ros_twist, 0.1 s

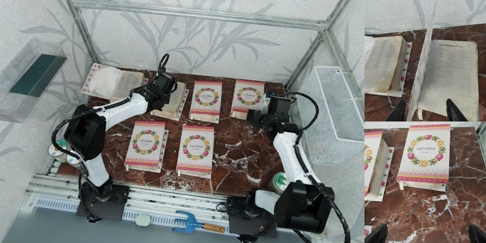R 341 -321 188, 70 -3 -72, -5 -100 0, 93. L 436 135 187, 78 17 -61, 7 -98 -18, 45. Camera -183 -19 918, 54 3 -84, 9 -100 2

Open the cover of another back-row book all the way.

right_twist: {linear: {x: 0.000, y: 0.000, z: 0.000}, angular: {x: 0.00, y: 0.00, z: 0.00}}
right_gripper: {position: 0.093}
left_twist: {linear: {x: 0.014, y: -0.116, z: -0.050}, angular: {x: 0.65, y: 0.17, z: -0.03}}
left_gripper: {position: 0.044}
